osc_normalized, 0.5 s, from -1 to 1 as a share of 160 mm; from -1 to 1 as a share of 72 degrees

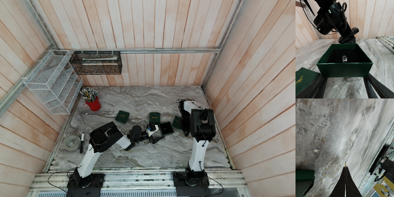R 262 -327 33, -45 -12 -88, -85 -25 47, 2. L 274 -147 66, 26 -96 -11, -96 -25 -9, 79. Camera -116 -65 913, 63 0 -78, -1 -100 -1

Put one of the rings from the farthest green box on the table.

[0.000, 0.002, 0.007, 0.003, 0.000, 0.002, 0.34, 0.000, 0.000, 0.000, 0.000, 0.000, 0.000, -0.60]
